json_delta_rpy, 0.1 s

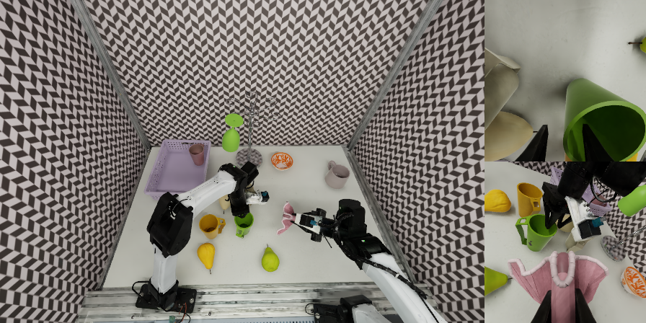R 254 -120 195, 38 81 -44, 88 -18 44, 18. L 309 73 97, -4 -14 -99, -96 -26 7, 37. Camera -69 44 879, 63 5 -77, 9 -100 1

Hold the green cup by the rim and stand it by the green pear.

{"right": {"grip": 0.00}, "left": {"position": {"x": -0.3, "y": 0.3, "z": 0.2}, "grip": 0.38}}
